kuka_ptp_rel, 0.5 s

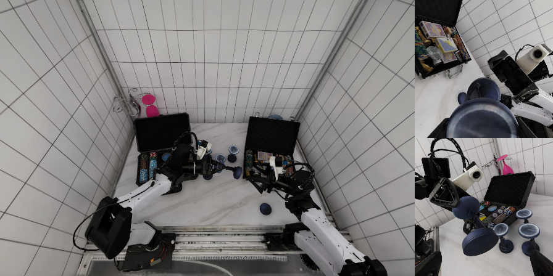R joints 7 45 17 28 -56 18, 226 -137 245, 45 89 -2, 84 -44 -31, 92. L joints -31 76 46 10 50 -44, 251 6 247, 13 -97 -23, -47 -26 84, 61. Camera -122 66 892, 64 -1 -77, -1 -100 0

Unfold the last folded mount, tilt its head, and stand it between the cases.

R: PTP_REL {A1 -4.15, A2 0.39, A3 0.06, A4 0.53, A5 1.75, A6 0.09}
R: GRIP(92.3)
L: PTP_REL {A1 -5.64, A2 15.84, A3 23.35, A4 -22.70, A5 -11.66, A6 15.01}
L: GRIP(19.7)
